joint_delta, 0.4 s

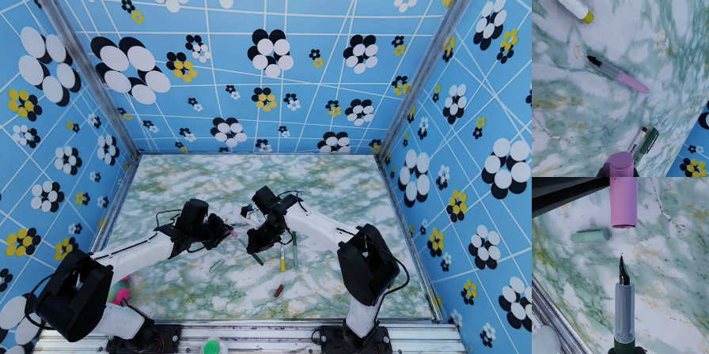R joints 40 103 76 -51 -30 8, 233 0 104, -18 51 -84, 52 -68 -52, 10. L joints -27 85 42 -3 18 -80, 310 83 88, 42 -57 -70, 52 -48 70, 17. Camera -100 -45 895, 62 0 -78, 1 -100 0

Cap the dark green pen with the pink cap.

R500501501510498504490 L502501502498514502483
